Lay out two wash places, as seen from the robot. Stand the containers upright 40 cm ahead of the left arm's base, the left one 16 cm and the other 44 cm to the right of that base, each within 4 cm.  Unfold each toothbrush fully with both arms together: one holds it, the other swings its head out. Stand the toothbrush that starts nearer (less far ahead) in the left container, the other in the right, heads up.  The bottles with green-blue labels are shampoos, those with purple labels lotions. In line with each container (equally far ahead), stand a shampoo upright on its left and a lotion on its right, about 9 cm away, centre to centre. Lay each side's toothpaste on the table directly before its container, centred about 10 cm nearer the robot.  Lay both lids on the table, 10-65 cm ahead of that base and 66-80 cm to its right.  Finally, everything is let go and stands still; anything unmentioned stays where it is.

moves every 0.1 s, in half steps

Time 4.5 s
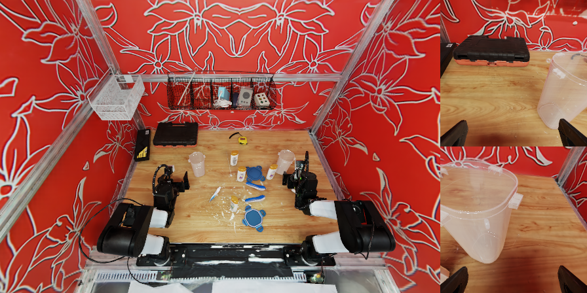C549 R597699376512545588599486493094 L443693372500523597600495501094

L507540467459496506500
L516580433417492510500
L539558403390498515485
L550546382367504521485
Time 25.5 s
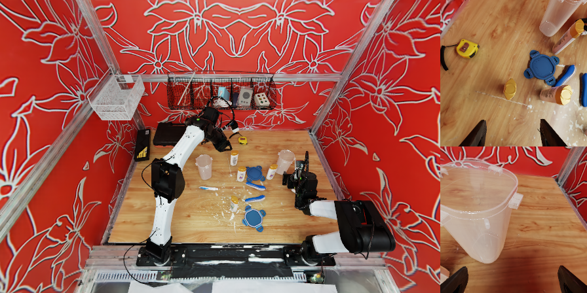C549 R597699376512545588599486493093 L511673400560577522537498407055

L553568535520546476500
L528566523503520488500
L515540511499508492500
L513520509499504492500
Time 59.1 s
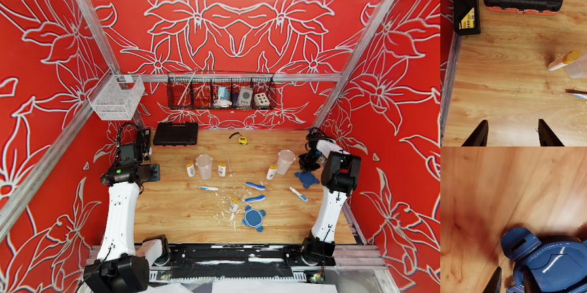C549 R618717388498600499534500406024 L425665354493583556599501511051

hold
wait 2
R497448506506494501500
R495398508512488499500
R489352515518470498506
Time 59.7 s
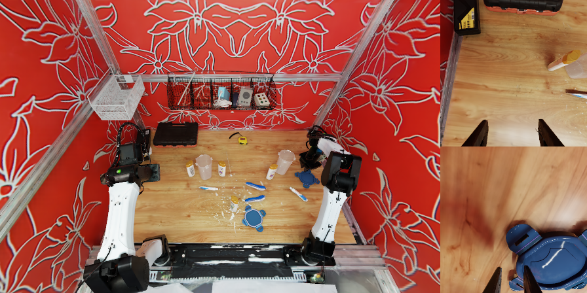C549 R619712389498600500536501407025 L425665354493583556599501511051

R481320514522452498506
R469302513527432495512
R455306508529418493509
R440338496523404490508
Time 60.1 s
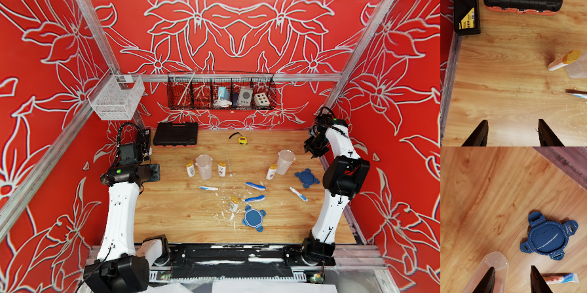C549 R617685394501599515561512422038 L425665354493583556599501511051

R434362492517396490500
R435404490513390487500
R436434492511388487500
R436464492510386485500
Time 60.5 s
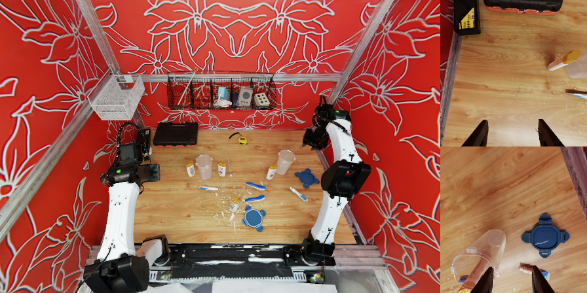C549 R610672395498598519591510461041 L425665354493583556599501511051

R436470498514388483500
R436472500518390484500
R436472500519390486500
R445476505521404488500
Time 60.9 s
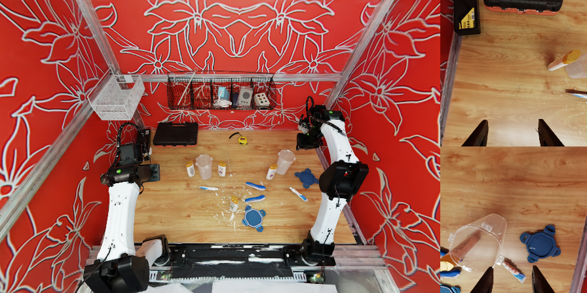C549 R602673394495598518599503510041 L425665354493583556599501511051

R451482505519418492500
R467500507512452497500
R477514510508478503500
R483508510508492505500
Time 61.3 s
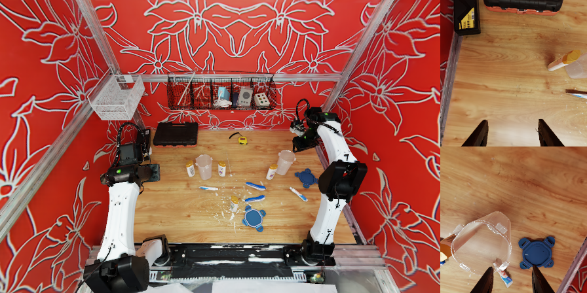C549 R599676395494598517595500531041 L425665354493583556599501511051

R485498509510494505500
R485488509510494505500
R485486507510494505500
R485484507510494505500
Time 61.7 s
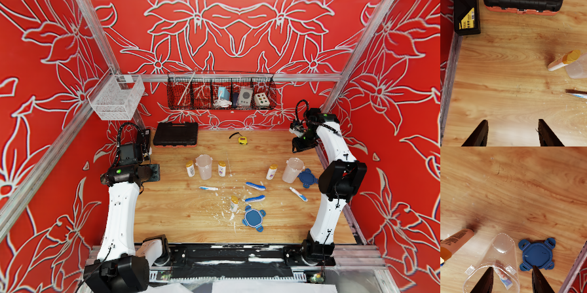C549 R599677395494598518595500532041 L425665354493583556599501511051

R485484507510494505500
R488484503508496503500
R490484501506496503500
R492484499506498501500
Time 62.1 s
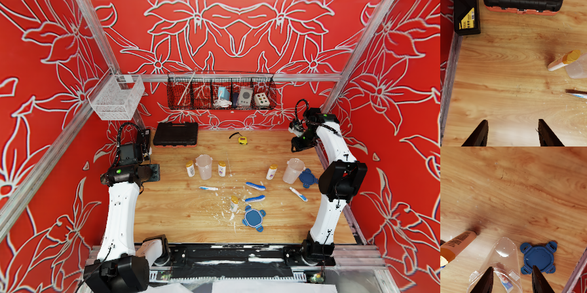C549 R597676396492598520594501533041 L425665354493583556599501511051

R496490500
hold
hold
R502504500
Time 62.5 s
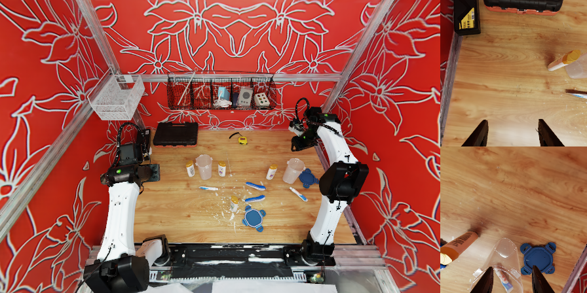C549 R597675396492597522594501534041 L425665354493583556599501511051

R502504500
R502504500
R502504500
R502504500
R502504500
R502504500
R502504500
R502504500
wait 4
R514480477502502500500
R527456454506504499500
R539460427504506498500
R547462412506506499500
R539478425506506499500
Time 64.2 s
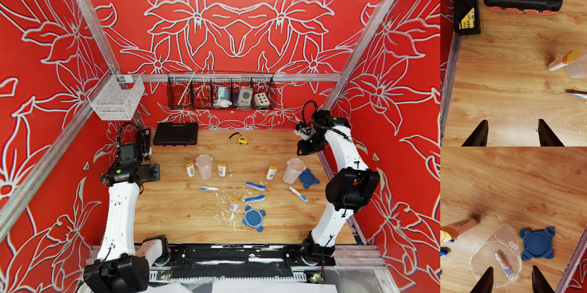C549 R602672385493597521595501530041 L425665354493583556599501511051

R527496450506504499500
R513516487504500500500
R508530505502498502500
R505520511
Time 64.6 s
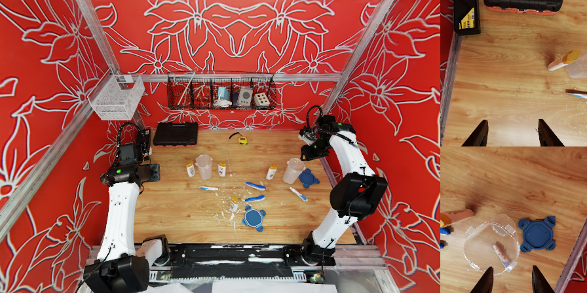C549 R604674381493598520596501529041 L425665354493583556599501511051

R503512510
R503506508
R501506506
R502506504
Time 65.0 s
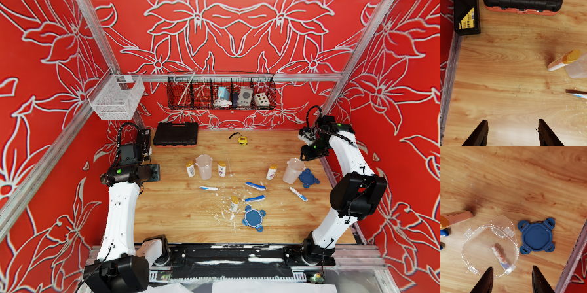C549 R604674381493597521596500529041 L425665354493583556599501511051

R502506504
R502508502
R502508500
R500506500
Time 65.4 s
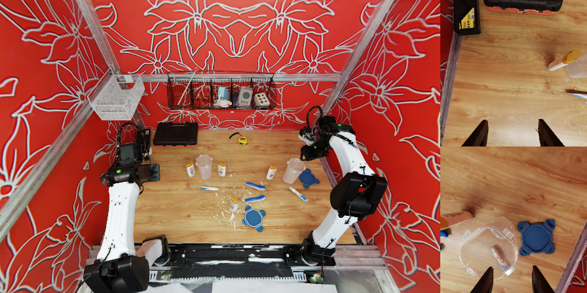C549 R604675382492597522596501530041 L425665354493583556599501511051

hold
hold
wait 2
R504520502500502498500
R505544507502504498500
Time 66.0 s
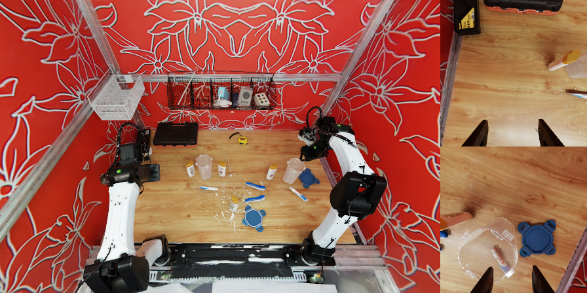C549 R604677382492597521595502530041 L425665354493583556599501511051

R505562507
R505562509504504498500
R507540513506504497500
R507522515506504497500
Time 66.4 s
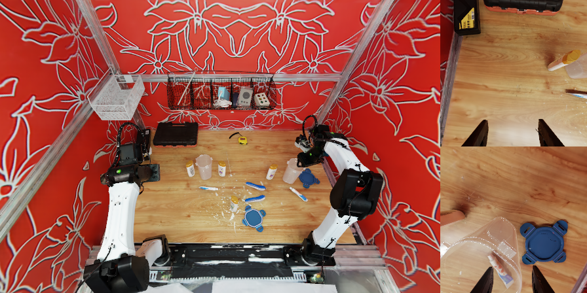C549 R604688381491598519595503530041 L425665354493583556599501511051

R507504513506504497500
R505500509504504498500
R504500502502504498495
R504500498500504498495
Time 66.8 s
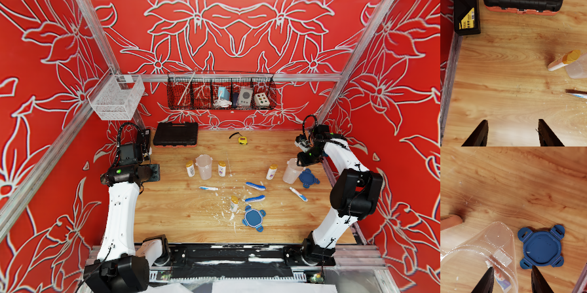C549 R604688383492597522595501530038 L425665354493583556599501511051

R504500498500504498490
R504500498500504498490
R504498498500504498490
R502498498500502498490
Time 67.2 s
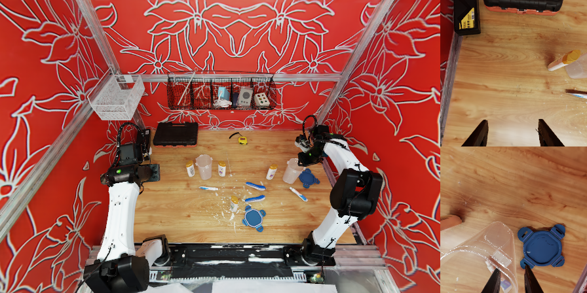C549 R604689383492597521596501529024 L425665354493583556599501511051

R502496498500502498490
R502496498500500500490
R500496500500500500491
R500496500500500500492
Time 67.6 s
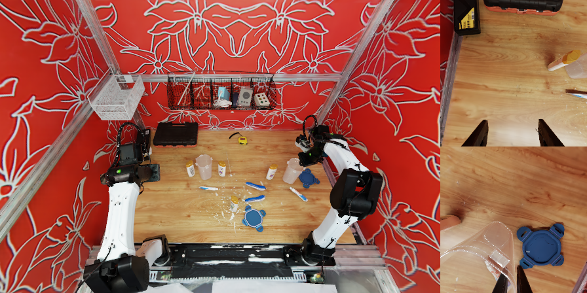C549 R605689382493597521596501528009 L425665354493583556599501511051

R500496500500500500494
R500496500500500500495
R498496500500500500495
R500496500500500500495
R500496500500500500505
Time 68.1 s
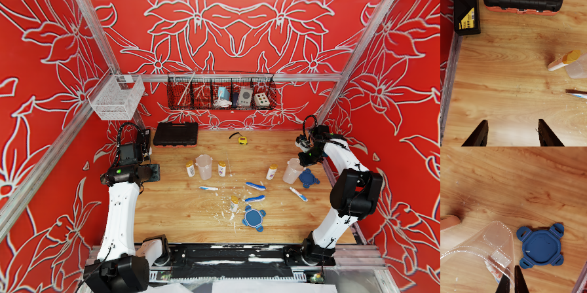C549 R605689382493597521596501528006 L425665354493583556599501511051

hold
hold
R500496502
R500496502
